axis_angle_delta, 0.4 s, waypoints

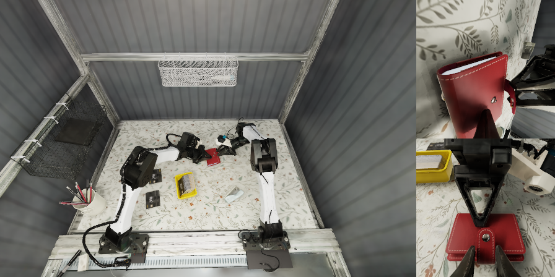R 445 -129 50, -14 83 -54, 99 16 -1, 21. L 427 -74 33, 12 -82 -56, 8 -55 83, 0. Camera -124 -59 886, 63 -1 -78, -2 -100 -1

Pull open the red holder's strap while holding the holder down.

right position: -0.1 -0.1 -0.2; rotation: -0.87 0.49 -0.06 1.1; gripper: 1.0
left position: -0.2 0.1 -0.4; rotation: 0.54 0.82 0.18 1.3
